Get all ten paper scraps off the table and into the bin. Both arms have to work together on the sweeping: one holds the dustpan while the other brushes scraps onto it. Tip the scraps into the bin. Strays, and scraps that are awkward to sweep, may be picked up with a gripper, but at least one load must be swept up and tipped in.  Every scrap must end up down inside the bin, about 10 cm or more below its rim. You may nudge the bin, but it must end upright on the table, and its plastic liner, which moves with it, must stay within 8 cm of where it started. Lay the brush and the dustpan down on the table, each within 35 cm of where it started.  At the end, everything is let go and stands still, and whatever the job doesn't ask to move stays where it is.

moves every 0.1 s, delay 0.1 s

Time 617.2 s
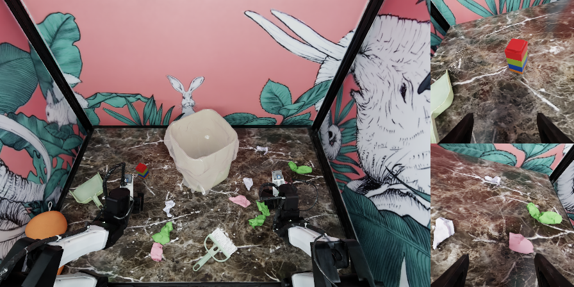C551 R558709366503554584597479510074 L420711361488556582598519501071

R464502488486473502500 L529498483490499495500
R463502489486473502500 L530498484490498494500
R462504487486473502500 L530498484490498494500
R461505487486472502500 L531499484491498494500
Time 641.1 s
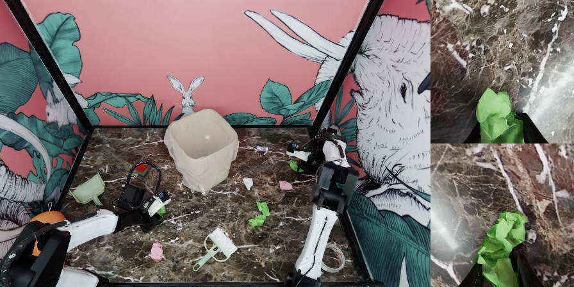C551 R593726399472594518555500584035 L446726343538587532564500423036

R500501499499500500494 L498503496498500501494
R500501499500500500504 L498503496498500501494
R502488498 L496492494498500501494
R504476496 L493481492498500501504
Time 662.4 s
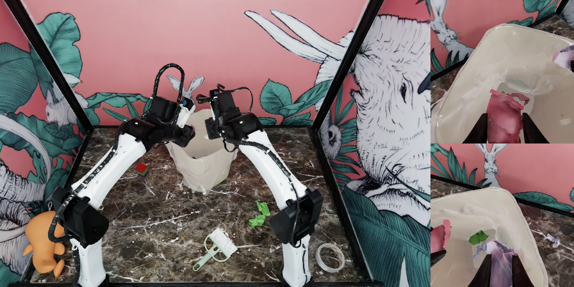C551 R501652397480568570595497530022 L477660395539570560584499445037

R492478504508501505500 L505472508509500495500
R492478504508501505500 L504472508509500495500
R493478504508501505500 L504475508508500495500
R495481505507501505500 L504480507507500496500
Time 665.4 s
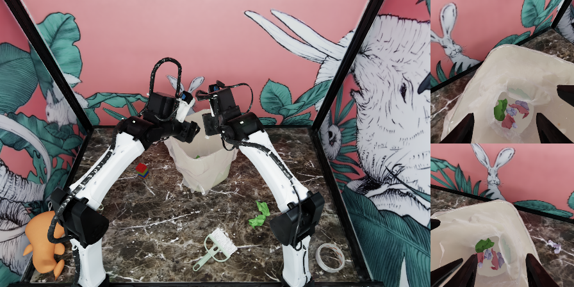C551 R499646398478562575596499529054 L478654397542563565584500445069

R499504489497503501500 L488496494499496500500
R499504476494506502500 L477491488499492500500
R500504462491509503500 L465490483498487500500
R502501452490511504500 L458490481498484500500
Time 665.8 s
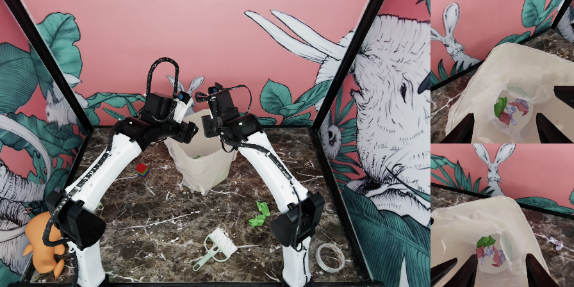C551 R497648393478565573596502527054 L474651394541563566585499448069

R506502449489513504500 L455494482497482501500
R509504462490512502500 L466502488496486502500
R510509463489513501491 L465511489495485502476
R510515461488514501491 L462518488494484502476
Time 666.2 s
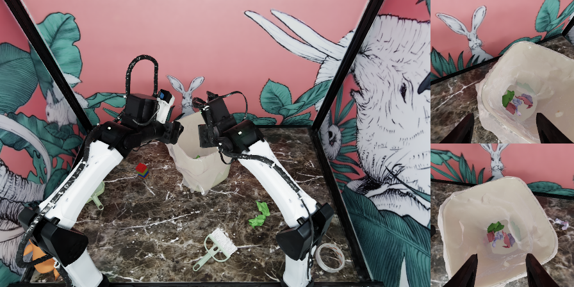C551 R496646380480570569598509519051 L463645388533561572591498460059

R509516454487515501495 L456521484493482502487
R510511462490513501500 L465512489496485501500
R511511463490514501500 L465513489497485501500
R512516461489515500500 L464519488496484501500
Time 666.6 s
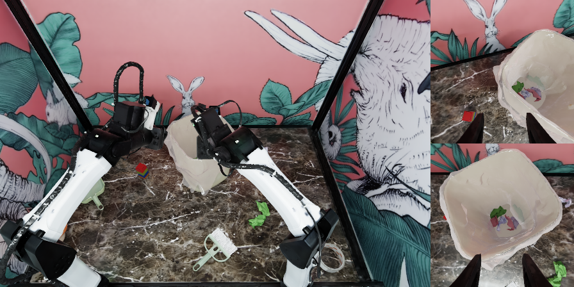C551 R496648369483575564598514511046 L453648384524564573596497471046

R510521455487515499500 L459526487495482502500
R509517463489512499500 L468519492497485501500
R511518465489514499500 L469519493498485501500
R512521464489515499500 L467522493499484501500
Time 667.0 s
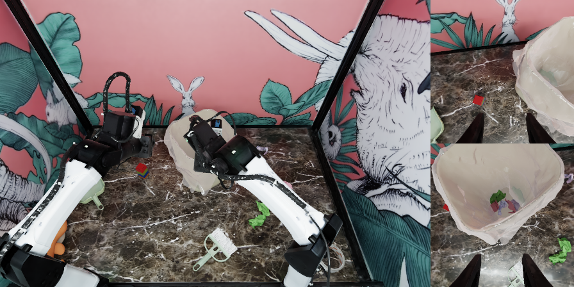C551 R495652358486581557598517500046 L442653378514567573599497484046

R511526458487516498500 L462528491498482501500
R509521465490513498500 L469521495499485501500
R509522468490514498500 L471521497500485501500
R509526468489515498500 L470524496500485501500
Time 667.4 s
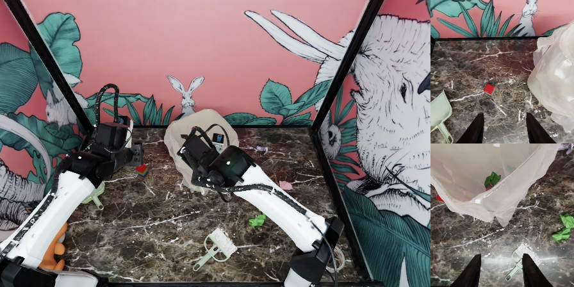C551 R495657346489586550597520487046 L432659374503569573600497499046

R508530463487516497500 L464532493499483501500
R508525470489513497500 L471524496499485501500
R507527471489513497500 L472523497500485501500
R506531470488514498500 L472526497500485501500
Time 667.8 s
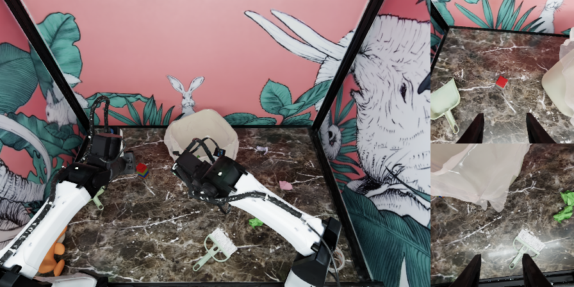C551 R494664338493590543595519476046 L424667370495570571599497510046

R504536465486515498500 L466534493499483501500
R504528472488512498500 L472527496499486501500
R503529474489513498500 L473526497500486501500
R501532475488513499500 L472528497501485502500
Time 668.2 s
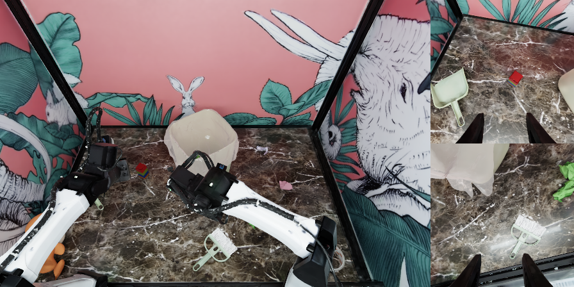C551 R493673330496594533591517463046 L415675367486571569597497523046

R500540471486514498500 L468536494500483502500
R501532476489511498500 L474528496499485502500
R500533477489512498500 L473526497500485502500
R499537477488512498500 L471527496500484502500
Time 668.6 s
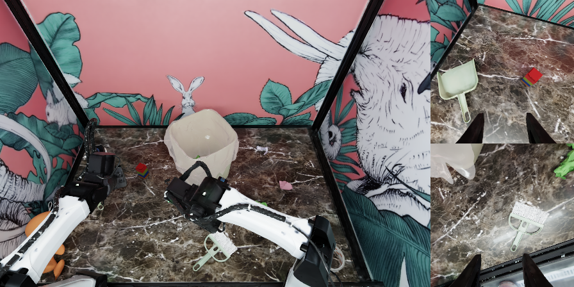C551 R491682323497597524587515452046 L408684365477571567594497535046

R499544474486514498500 L466537492499483502500
R500536478488511497500 L473530493498486502500
R500538478488511497500 L473528494499486502500
R499541476487511497500 L472529495500485502500
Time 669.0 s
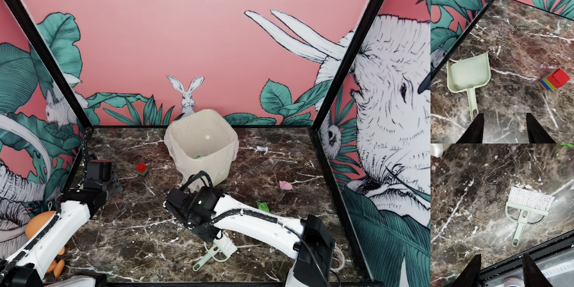C551 R489691318496599516581513443046 L401692362470572562589498546046

R501547474486512496500 L468536492498483503500
R502540477488510496500 L473533492497486503500
R502535479489510496500 L476529494498487502500
R503530481491509497500 L478525494498489502500
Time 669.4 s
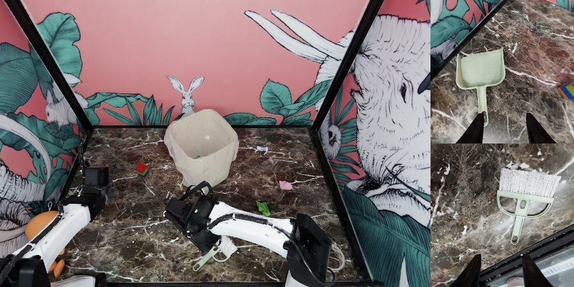C551 R488701313494600507576509435046 L394700360462572558583498556046

R505529481491508496500 L478524493498489502500
R507528482491507495500 L481523493497490502500
R507524484492506494500 L484521493496492503500
R508522486493505494500 L486520494496493503500
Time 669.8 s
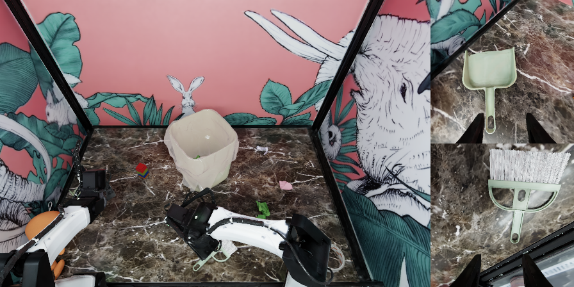C551 R486707309490599502570508429046 L389704359458571556578497563046

R510521486493504493500 L487519493496493503500
R512520487493503493500 L487519492496493502500
R512520487494503492500 L487519492495493502500
R512520487494503492500 L487519491495493502500
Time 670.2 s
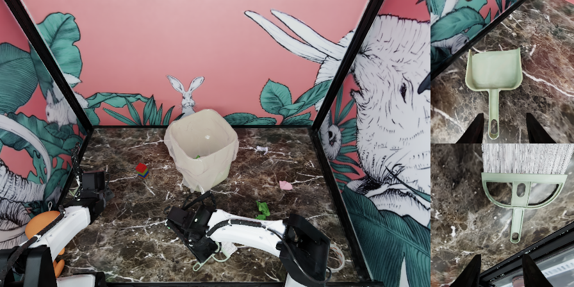C551 R485710308488599500568508427046 L386706359456571555575496566046

R513518488494503492500 L490518492495494502500
R513516489495502491500 L492516492495495502500
R514513491495501491500 L493514493495496502500
R514512491495501491500 L493514493495496502500
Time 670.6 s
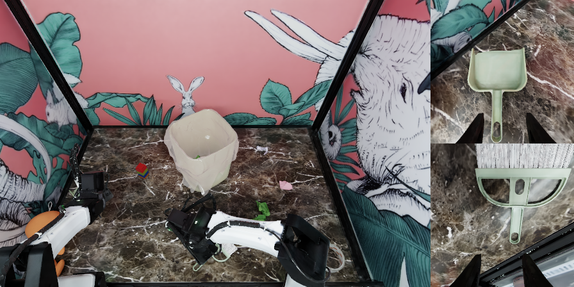C551 R484711307487599499567508426046 L385707359455571554574496567046

R515512491496501491500 L494514492495496502500
R515512492496501490500 L494514492495497502500
R515511492496501491500 L495512493495497502500
R512507494497500493500 L497506496497498502500
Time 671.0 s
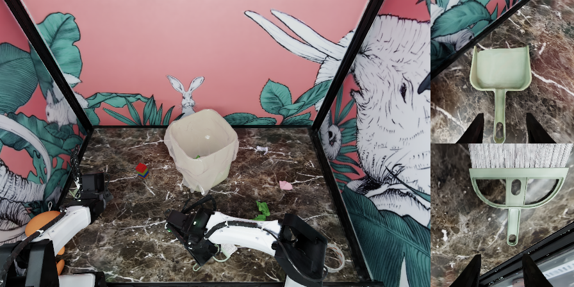C551 R486714306492600496567503426046 L384710357453572551573499569046

R509502496498500496500 L498502498
R505500498
R502500499
hold
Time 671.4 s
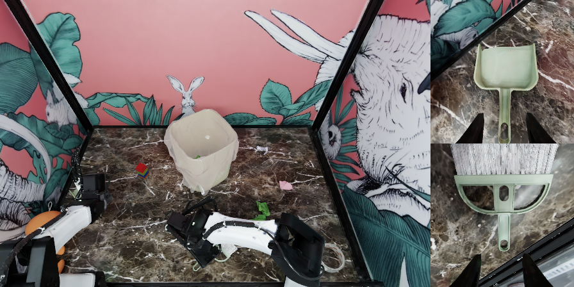C551 R488714305495600495567499426046 L383710357451572549572501570046

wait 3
R499505500 L500505501
R499510500 L499510501
R499517500 L498518502
R497519500 L498521503500502500500
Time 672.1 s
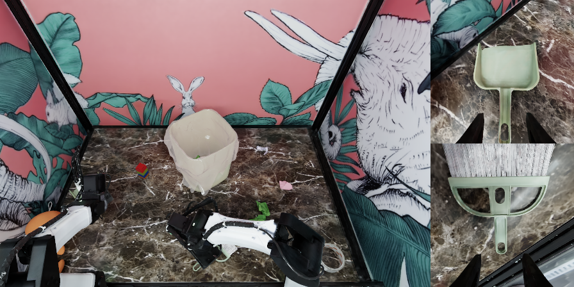C551 R489717304497600494567497426046 L383713357451573548572502570046

R495518501 L497518505
R492514502502500503500 L497512507502502500500
R491512502502500503500 L499508509503503499500
R492510502502500503500 L500508508503503499500
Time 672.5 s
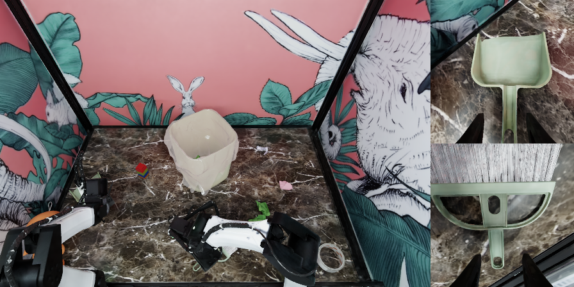C551 R490721304498600493567496426046 L382719356451573547571503570046

R494509502502500503500 L500508506502503499500
R494509502501500503500 L501508506501503499500
R494509502 L501508506501503499500
R494508502 L501507505501503499500
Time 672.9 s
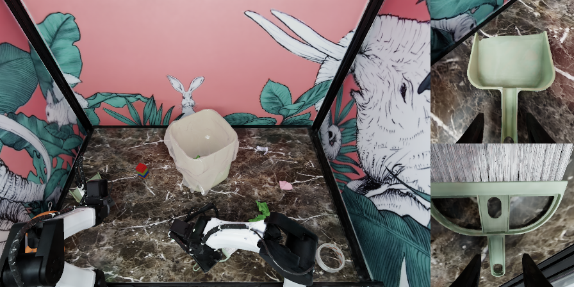C551 R490724303497600494567497426046 L382721357450572548571502570046

R494506502 L501507504501503499500
R494504502 L502504504501503499500
R495502502 L502502504501503499500
R496502502501500502494 L502502503501503498494
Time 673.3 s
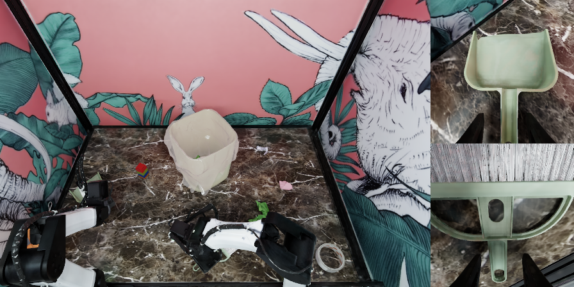C551 R489726303497600494567498426046 L381723358450572549571502570046

R496501502501500501494 L502502503500503498494
R496501502501500501487 L502502502500503498487
R496501502501500501487 L503502502500502499487
R497500502501500501487 L502501502500501499487
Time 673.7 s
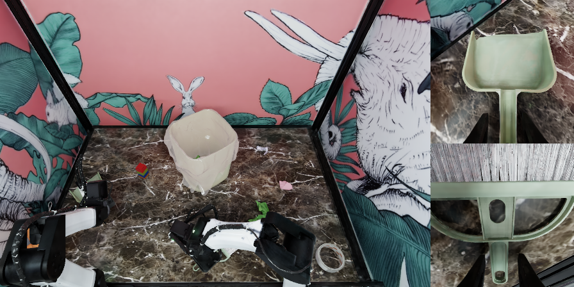C551 R489726304496600494567498426029 L382723358452572550573500569030

R498500501501500501487 L501501501500501500487
R499500501501500500487 L501500500500501500487
R500500500500500500489 L500500500500500500488
R500500501500501500490 L500500500500500500489
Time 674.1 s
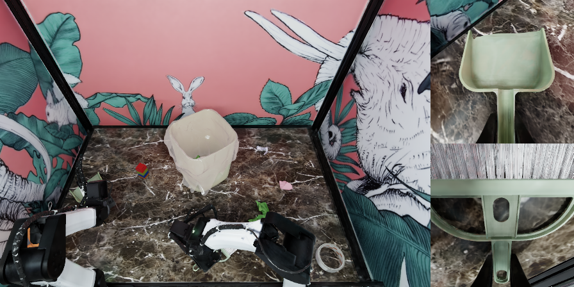C551 R488726304495600495567499426018 L382723358453572550573500568018

R500500501500501500494 L500500500500500500494
R500500501500501500494 L500500500500500500494
R500500501500500500494 L500500500500500500494
R500500500500500500504 L500500500500500500504
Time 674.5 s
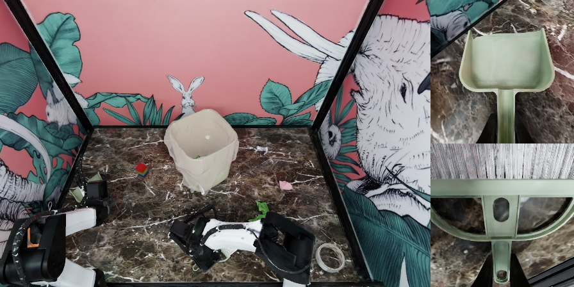C551 R488726304495600495567499426017 L382723358453572550573500568018

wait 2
R500490501501498499490
R500480502501496499490
R500478504503490498490
R500479506505483498490
R502485506506478497490
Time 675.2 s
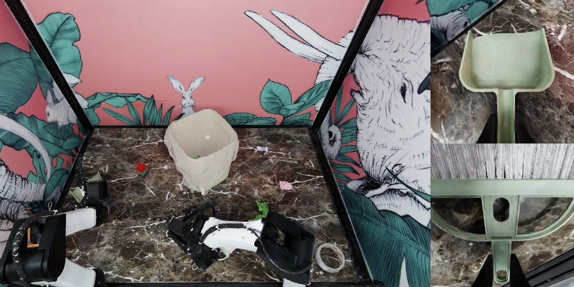C551 R487724304496600495569499428017 L382723358453572551573500568018

R503490506506475496490
R502492506507474496490
R501495507507473496490
R501499507507473496490
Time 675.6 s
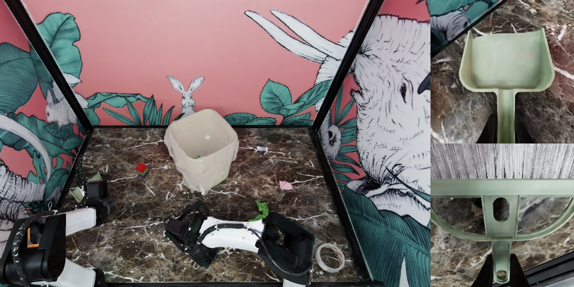C551 R488722306500600500585500447017 L382723358453572551573500568018

R501502508507473496490
R500506508506480497490
R499509506505486498490
R499509505503491499490
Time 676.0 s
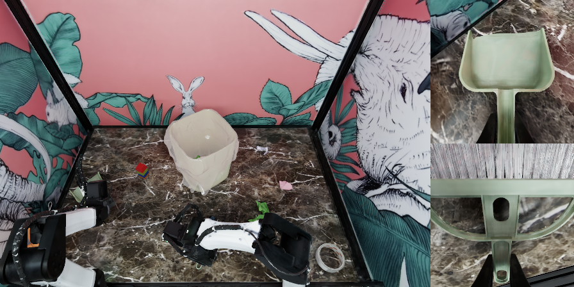C551 R488723307503600503593499463017 L382723358453572551573500568018

R500506503503494499490
R501503502502496500490
R501501502502497500527
R501501502502497500527
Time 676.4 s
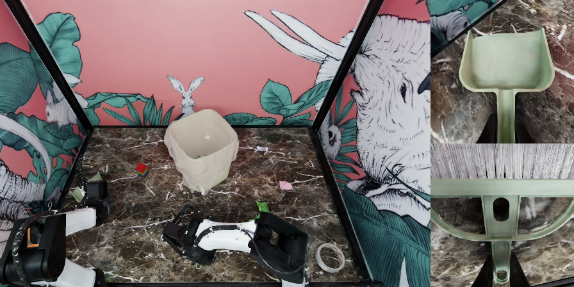C551 R487725307503600504594499467021 L382723358453572551573500568018

R501500502502498500519
R502500502502498499500
R502500501
hold
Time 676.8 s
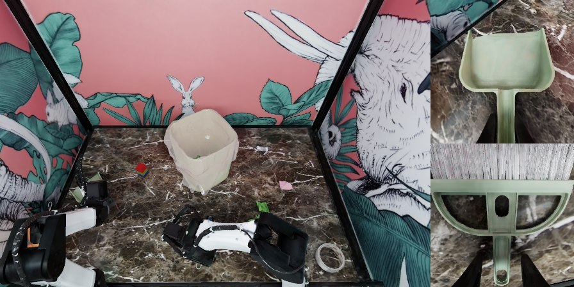C551 R488726308503600506595499468043 L382723358453572551573500568018

R501495500505499499500
R501491501508499497500
R501490501515500495500
R501488503520502494500
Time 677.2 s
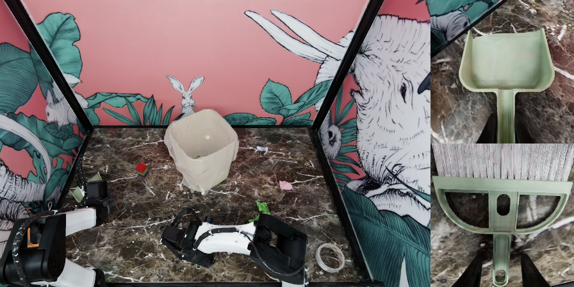C551 R488725307505599511596498471043 L382723358453572551573500568018

R501488506523503494500
R501489509525504494500
R502490511527505493500
R501491512528505493500
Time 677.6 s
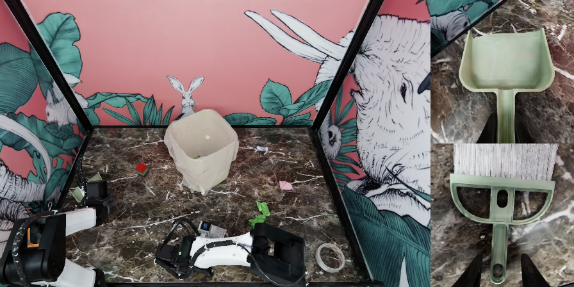C551 R488724306510595531596498473043 L382723358453572551573500568018

R501490512528505493500
R502488512528504493500
R502487512529504493500
R503486511529504493500
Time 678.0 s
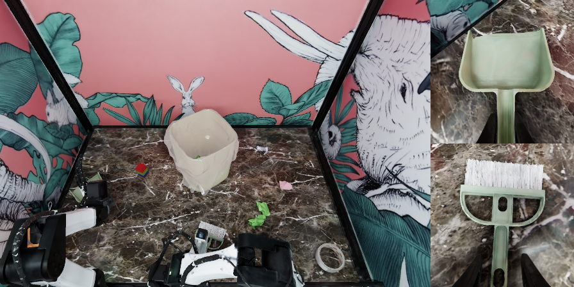C551 R488724307518583553596497472043 L382723358453572551573500568018

R503487510522504495500
R504487510515503498500
R504488509509503499500
R502489507506502499500
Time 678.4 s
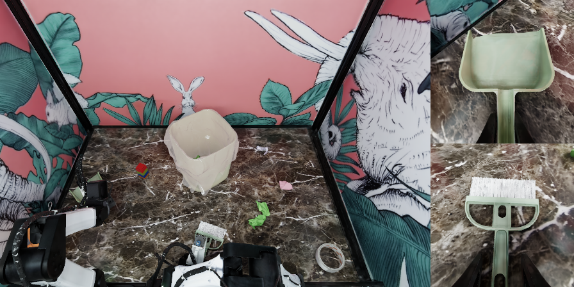C551 R488723308522571567595499470043 L382723358453572551573500568018

R502491505504502499500
R502492505504502499500
R502494504503501499500
R502497503
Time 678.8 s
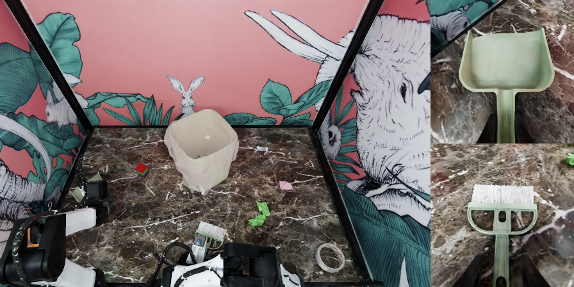C551 R488721309523569568595499469043 L382723358453572551573500568018

R501499501
hold
hold
hold
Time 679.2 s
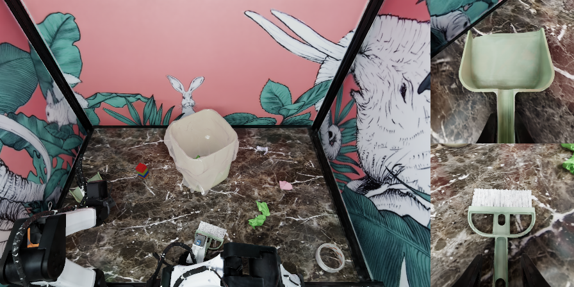C551 R488720309523568569595499469043 L382723358453572551573500568018

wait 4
R500503500499500501500
R500505499498501501500
R499509499497501501500
R499512498496501501500
R499513498496501502500
R500513497495501502500
R501514497494502502500
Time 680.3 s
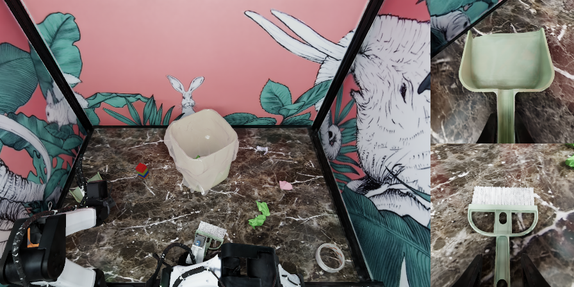C551 R487722309523568569595500469043 L382723358453572551573500568018

R503515497494502501500
R503514497495502500500
R504514497495501500500
R504513497495501500500
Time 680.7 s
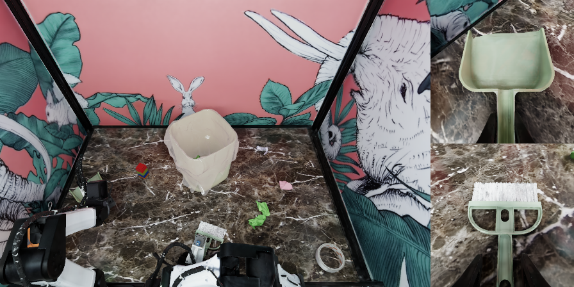C551 R487724309522570568595500468043 L382723358453572551573500568018

R504511497496501500500
R504510497496501500500
R504509497496501499494
R504508497496501499494
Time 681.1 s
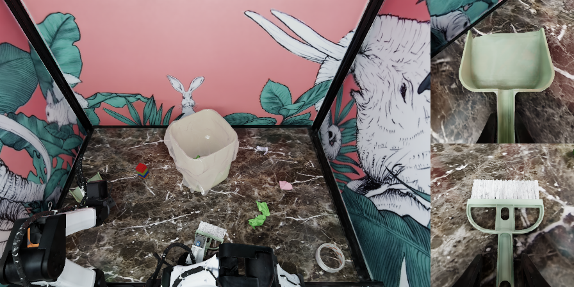C551 R487725309522570568595501469041 L382723358453572551573500568018

R504508497496501500487
R504507497496501500487
R504506498497501500487
R503505498497501500487
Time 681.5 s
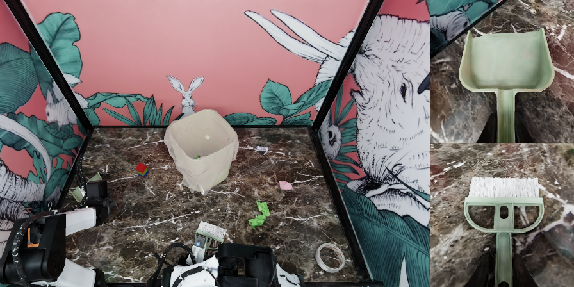C551 R487725309522570568595501468023 L382723358453572551573500568018

R504504498497501499487
R504504497497501499490
R504504497497501499494
R504504497497501499494
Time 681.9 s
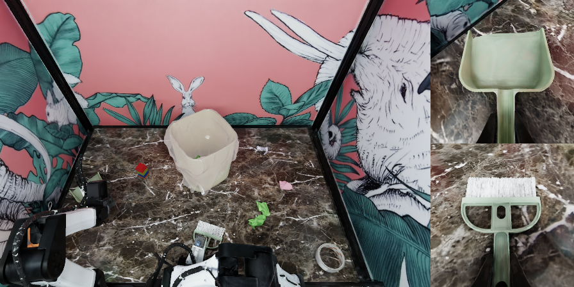C551 R487725309522570568595501469018 L382723358453572551573500568018

R504504497497501499494
R504504497497501499504
R504504497497501499500
R504504497497501499500
R504504497497501499500
R504504497497501499500
R504504497497501499500
R504504497497501499500
R504496497497501499490 L502488498500501501490
R504487497497501499490 L504476495501502501490
R506472498496502499490 L518465482501508501490
